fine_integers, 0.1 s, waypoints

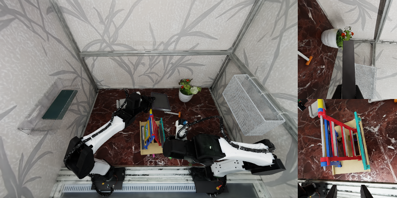R 108 -51 291, 58 28 -77, -6 -92 -39, 30. L 372 24 288, 70 -66 -29, 18 -23 96, 14. Camera -119 46 888, 64 1 -77, 0 -100 -1
10818,-5121,29066,-26446,2539,-8235,3021,37172,2428,28805,17687,7199,5868,1438

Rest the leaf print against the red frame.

13055,-6851,35266,-23481,5455,-8992,3062,32192,479,35338,14754,6452,3856,0
